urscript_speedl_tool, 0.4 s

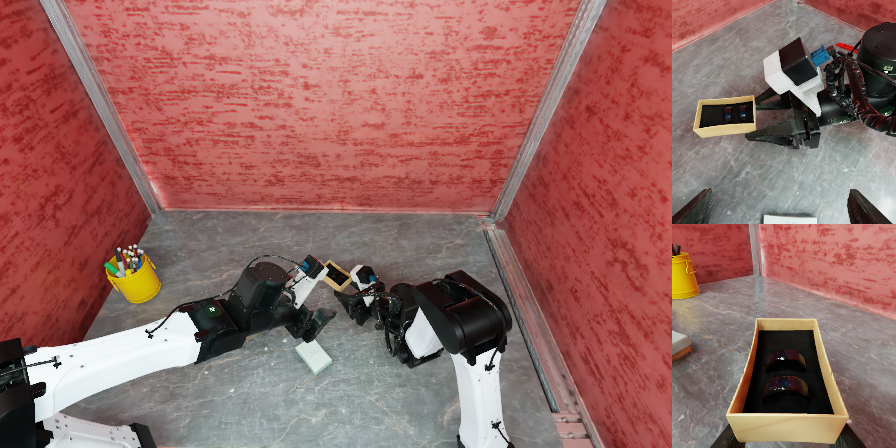R 21 735 504, -75 14 65, 65 -1 76, 45. L -39 623 395, 62 56 55, 66 0 -75, 81. Camera 815, 0 71 71, 100 0 0

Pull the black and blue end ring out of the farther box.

speedl(in_tool([0.000, 0.000, 0.000, 0.00, 0.00, 0.00]), a=5) # right
rq_move(145) # right
speedl(in_tool([0.056, -0.066, 0.080, 0.10, -0.10, -0.08]), a=5) # left
rq_move(68) # left
